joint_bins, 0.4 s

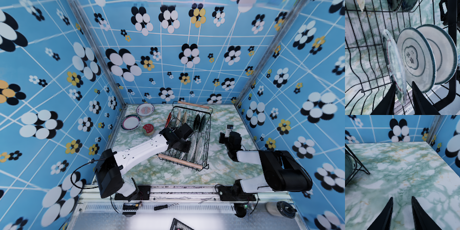R joints 1 88 20 38 8 3, 369 -323 62, 85 -13 -50, -14 -99 2, 34. L joints -53 91 75 -48 5 -32, 218 -9 159, 18 -39 -91, -41 -86 29, 32. Camera -47 67 798, 64 1 -77, 1 -100 0

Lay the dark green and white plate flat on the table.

137 103 137 85 137 134 92 128 126 127 123 128 128 69
